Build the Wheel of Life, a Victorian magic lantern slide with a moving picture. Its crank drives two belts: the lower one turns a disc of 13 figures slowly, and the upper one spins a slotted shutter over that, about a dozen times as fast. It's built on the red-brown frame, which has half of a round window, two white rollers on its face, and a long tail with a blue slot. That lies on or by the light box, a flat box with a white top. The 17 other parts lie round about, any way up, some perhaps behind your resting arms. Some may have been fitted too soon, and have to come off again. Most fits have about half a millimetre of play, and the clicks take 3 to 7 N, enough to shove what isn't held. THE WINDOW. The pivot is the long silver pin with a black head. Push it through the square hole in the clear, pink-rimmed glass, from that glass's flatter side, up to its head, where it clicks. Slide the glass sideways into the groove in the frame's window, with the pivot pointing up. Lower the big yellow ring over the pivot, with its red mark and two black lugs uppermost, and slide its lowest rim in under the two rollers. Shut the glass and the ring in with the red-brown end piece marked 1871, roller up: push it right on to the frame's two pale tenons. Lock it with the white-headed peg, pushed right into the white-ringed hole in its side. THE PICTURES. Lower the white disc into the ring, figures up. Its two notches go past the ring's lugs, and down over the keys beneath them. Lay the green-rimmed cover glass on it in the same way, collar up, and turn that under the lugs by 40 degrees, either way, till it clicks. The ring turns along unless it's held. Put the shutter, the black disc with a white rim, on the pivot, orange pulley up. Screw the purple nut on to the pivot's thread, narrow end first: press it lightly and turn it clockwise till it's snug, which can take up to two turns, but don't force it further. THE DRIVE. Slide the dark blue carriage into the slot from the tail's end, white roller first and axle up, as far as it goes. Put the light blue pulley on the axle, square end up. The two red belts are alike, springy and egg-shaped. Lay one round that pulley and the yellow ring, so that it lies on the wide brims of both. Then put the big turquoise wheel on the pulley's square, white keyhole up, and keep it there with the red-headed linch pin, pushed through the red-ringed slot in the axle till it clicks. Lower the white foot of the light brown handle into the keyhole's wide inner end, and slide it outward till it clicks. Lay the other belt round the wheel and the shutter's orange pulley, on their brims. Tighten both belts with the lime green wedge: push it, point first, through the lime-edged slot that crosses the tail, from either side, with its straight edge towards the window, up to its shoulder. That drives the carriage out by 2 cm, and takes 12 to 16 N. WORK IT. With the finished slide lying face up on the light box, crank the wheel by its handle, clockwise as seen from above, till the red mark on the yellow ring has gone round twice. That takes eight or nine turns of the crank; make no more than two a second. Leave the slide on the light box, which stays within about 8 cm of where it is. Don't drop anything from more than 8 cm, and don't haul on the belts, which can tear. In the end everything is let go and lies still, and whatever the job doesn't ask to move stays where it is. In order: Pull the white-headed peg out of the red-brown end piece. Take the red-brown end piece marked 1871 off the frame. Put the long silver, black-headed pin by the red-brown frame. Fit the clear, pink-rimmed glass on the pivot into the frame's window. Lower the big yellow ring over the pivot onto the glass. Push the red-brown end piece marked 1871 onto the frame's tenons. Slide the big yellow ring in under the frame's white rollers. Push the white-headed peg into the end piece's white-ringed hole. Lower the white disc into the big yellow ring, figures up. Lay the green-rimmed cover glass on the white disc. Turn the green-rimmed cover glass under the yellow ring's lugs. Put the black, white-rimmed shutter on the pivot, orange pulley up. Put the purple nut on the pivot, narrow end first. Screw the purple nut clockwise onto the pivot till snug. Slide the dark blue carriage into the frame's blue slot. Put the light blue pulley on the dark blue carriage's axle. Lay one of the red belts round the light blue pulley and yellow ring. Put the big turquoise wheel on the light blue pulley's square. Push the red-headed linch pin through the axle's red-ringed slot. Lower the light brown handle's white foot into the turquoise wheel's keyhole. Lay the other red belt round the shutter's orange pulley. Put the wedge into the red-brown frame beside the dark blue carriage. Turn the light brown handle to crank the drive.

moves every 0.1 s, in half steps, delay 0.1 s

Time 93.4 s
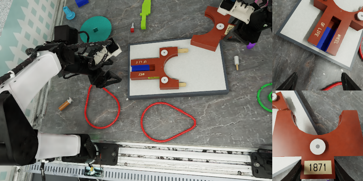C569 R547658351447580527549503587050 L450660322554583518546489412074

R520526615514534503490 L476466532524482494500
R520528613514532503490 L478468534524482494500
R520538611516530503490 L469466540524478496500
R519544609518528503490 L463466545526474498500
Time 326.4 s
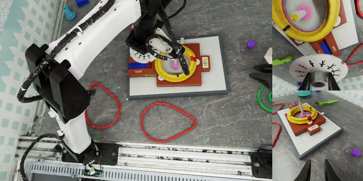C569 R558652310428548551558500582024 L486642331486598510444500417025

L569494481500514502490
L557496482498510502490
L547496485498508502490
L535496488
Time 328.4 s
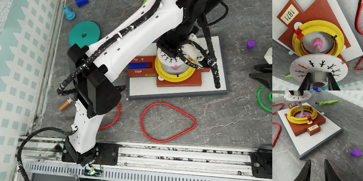C569 R558652310428548551558500582024 L504643327487598511433499425025

hold
hold
hold
hold
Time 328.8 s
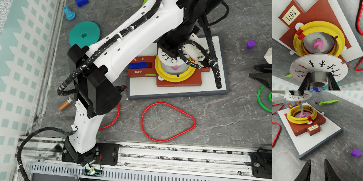C569 R558652310428548551558500582024 L504643328487598511434500425025

L502502498
L506504494502504502490
L504504494
L502504494
L498526498
L496542502
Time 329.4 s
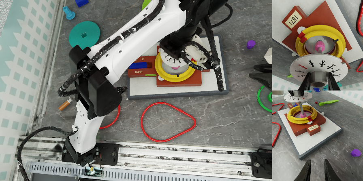C569 R558652310428548551558500582024 L506644327488598513433501426025

L494544502500500502490
L496536502
L496528502
L496534502500498500490
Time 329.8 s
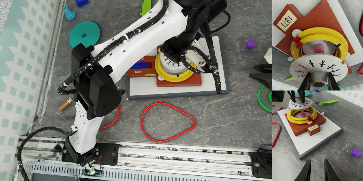C569 R558652310428548551558500582024 L505649327487598513432501426025

L496540502
L496546500
L494546500
L494552500496500504490
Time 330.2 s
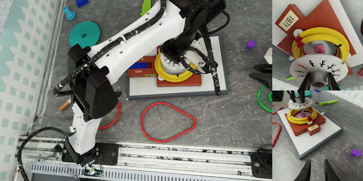C569 R558652310428548551558500582024 L505649327488598514433503426025

L494556500494500504490
L494564500494500504490
L494564500492500507490
L494564498492500507490
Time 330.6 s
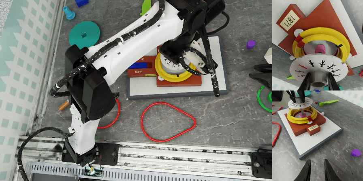C569 R558652310428548551558500582024 L505650327489598516433504426025

L494558498492500507490
L494526500
L494504502
L492504501
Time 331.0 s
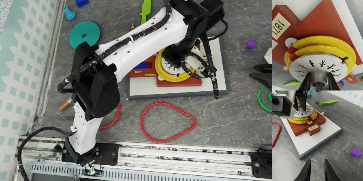C569 R558652310428548551558500582024 L506657327487598513433501426025

L492502499
L494500498
L496496498
L496496498
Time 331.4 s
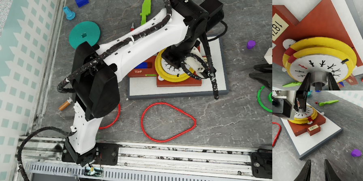C569 R558652310428548551558500582024 L505658326487598512433500426025

L498496498
L498496498
L498496498
L498496498
L498496500
L498496500
L498496500
L498496500
L498496500
L498496500
L498496500
L498496500
L500496500
L500496500
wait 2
L498496504
L496496506500502500490
L498496506
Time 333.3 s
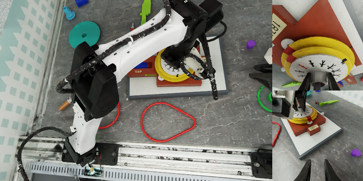C569 R558652310428548551558500582024 L505658326486598512432499426025

L500496506
L502496504
L504496504
L504496506
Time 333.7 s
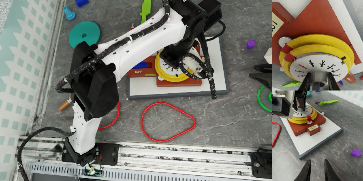C569 R558652310428548551558500582024 L504658326486598511432498427025

L504496506
L504496506
L504496506
L504498504
L504500502
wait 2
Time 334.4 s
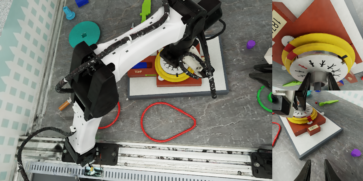C569 R558652310428548551558500582024 L504657327487598512432499427025

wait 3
L502504500
L502504498500502500490
L502504498
L500506498
L500504500
L500504500
L500504498
L498504498
L498504498
L496504498
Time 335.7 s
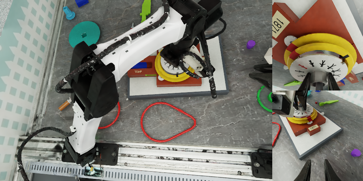C569 R558652310428548551558500582024 L505657327487598512431500427025

L496504498
hold
hold
hold
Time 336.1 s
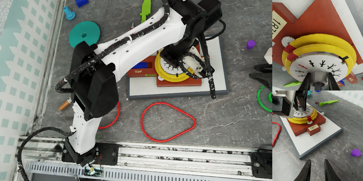C569 R558652310428548551558500582024 L504658327487598512431500427025

hold
L502498498
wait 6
L500498498
hold
hold
hold
hold
L500500500
hold
L500502500
L500504500
L500504500
L500506500
L502506500
L502506502
L504508504
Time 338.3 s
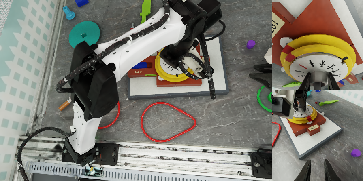C569 R558652310428548551558500582024 L504658327486598512431499427025

L504510504
L504516502
L502520502
L502518502
L502520500
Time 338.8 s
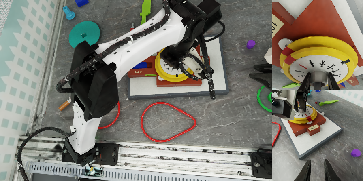C569 R558652310428548551558500582024 L504660327487598512431499427025

L502520500
L502516500
L502510500
L502506500
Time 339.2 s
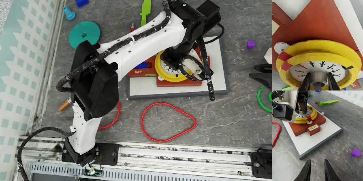C569 R558652310428548551558500582024 L504661327487598512431499427025

L502506500
L502506500
L502506500
L502506500
L502504500
L502504500
L500504500
L500504500
L500500500
hold
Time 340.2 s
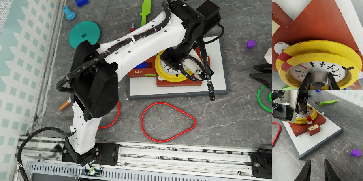C569 R558652310428548551558500582024 L504662327487598512431500427025

hold
hold
L500500500500500500514
L500500500500500500512
L500500500500500500511
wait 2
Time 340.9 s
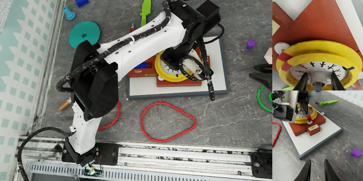C569 R558652310428548551558500582024 L504662327487598512431500427037

hold
L496480496
L492460495498500504500
L494440496
L500420502500500498500
L502420502
L496428496
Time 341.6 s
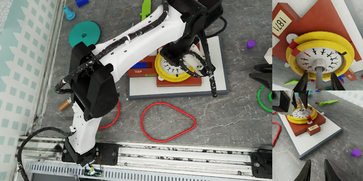C569 R558652310428548551558500582024 L505652327488598513432502427037

L492452495
L490480495496500506500
L487506493495500508500
L492510497496500506500
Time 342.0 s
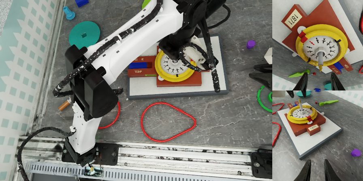C569 R558652310428548551558500582024 L505645327489598514432502427037

L496510498
L496510498
L496510498
L498510498
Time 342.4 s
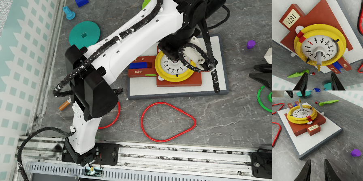C569 R558652310428548551558500582024 L505645327488598513432502427037

L498510500
L498508500
L500506500
hold
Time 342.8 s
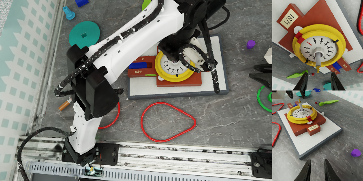C569 R558652310428548551558500582024 L504646327487598512432500427037

hold
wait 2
R517516479495500490508 L496486494493496492500
R531532458489502483508 L493474490489490485500
R539540447484502477505 L493466486487488481500
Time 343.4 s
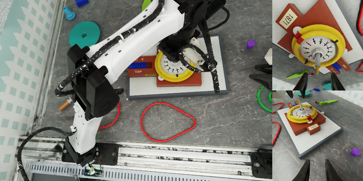C569 R560654309430550551559499581031 L504646326488599510432499427037

R550540446482506475511 L483462491486482471500
R563538448480510473511 L475456492487478463500
R553528458485508479506 L480452493492480464500
R553526458485506479507 L484446497495480462500
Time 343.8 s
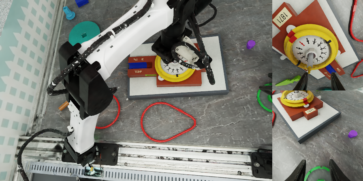C569 R570659303440561552564498577042 L498646325495600499440496420037

R557528454481506479507 L488450497497480460500
R559528456481508481500 L483460493496482464500
R559532450477506484506 L480460493495478462500
R556538442473504484505 L476458500495476458500
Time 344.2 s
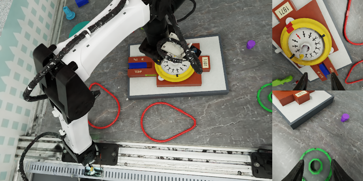C569 R580662298450569553569495572051 L493643324507600494448498415037

R541530451477502488500 L484462499497480462500
R518520465483496493500 L482462501499478460500
R498510476488494499500 L482464501499476456500
R495506482490496501500 L472468496497472454500
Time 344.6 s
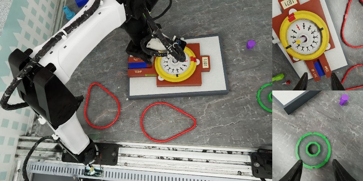C569 R586665294455575549570495571054 L486643323520598490459499409037

R495502486490498503500 L468466502499470450500
R495502488492498503500 L470466504503470450500
R495502488492500505500 L474468504505470450500
R495502490492500505500 L476470504507472449500
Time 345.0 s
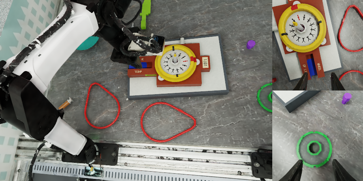C569 R585665293455576547569496572054 L476643321537592490477499403037

R495502492494500502500 L476470506509470449500
R498500496 L474472508511470449500
L475472510513470449500
L473474510515470451500
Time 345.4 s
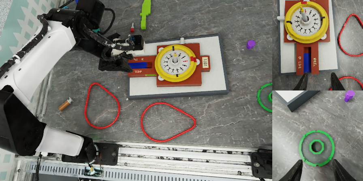C569 R585666292454576545569499572054 L468645320554584497496500400037

L471476510517472453500
L468482508519472455500
L466484508521470456500
L464488506523470458500
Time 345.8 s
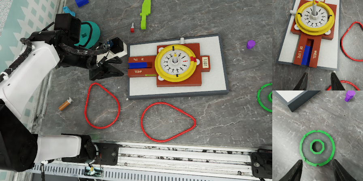C569 R585666292454577545569499572054 L459648318566574510515499401037

L464488508523470460500
L481480515524482468500
L485478515524484472500
L485478515524484472500
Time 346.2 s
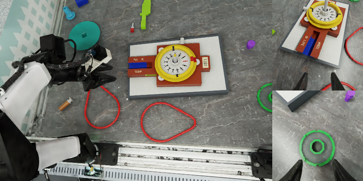C569 R585666292454577545569499572054 L452651318572565523531499405037

L482484507522484474500
L487480511521488479500
L493476515521492481500
L495474514521492483500
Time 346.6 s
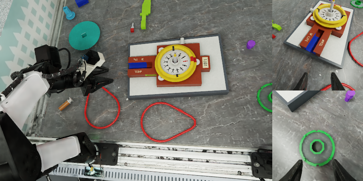C569 R585666292454577545569499572054 L449654317574559531539498408037

L491478511521492483500
L491478509519492483500
L493478511521492485500
L493478511521492485500
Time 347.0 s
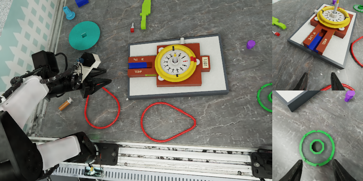C569 R585666292454577545569499572054 L446655317575555536545498411037

L495478510519494487500
L497472512519496489500
L501470512519500491500
L505470510517502491500
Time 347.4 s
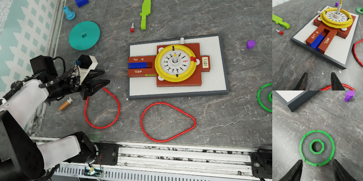C569 R585666292454577545569499572054 L445656317575553540548498412037

L505472510516502493500
L505474510516502493500
L505474510516502493500
L505476508514502493500
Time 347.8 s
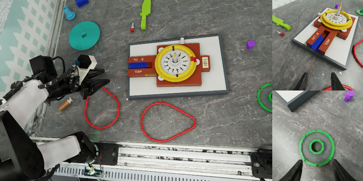C569 R585666292455577546569498572054 L445654317576550541548499412037

L502484504510500495500
L502492502
hold
hold
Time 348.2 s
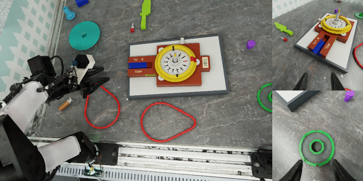C569 R585666292455577546569498572054 L446652318577546543547503412037

hold
hold
hold
R504508500487506493500
R508514499475514484500
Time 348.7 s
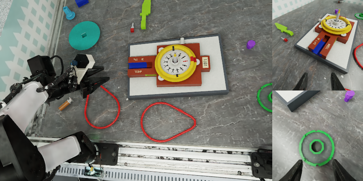C569 R585666292455577545570498572054 L445652318577546543548503412037

R504514502464514472500
R504510504460516465500
R502506506459514463500
R504506506463514462500
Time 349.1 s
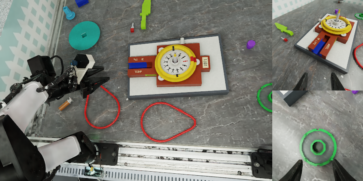C569 R582666294467589532568499574054 L445652318577546543548503412037

R503508510467512464500
R499510510470510466500
R497526510474510474500
R498534506481510481500
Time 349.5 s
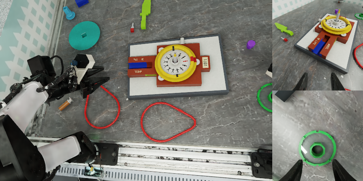C569 R579667296481596519565498576054 L446652318577546543548503412037

R502538506485508485500
R504536506491508491500
R504534506495506492500
R504530502498506494500
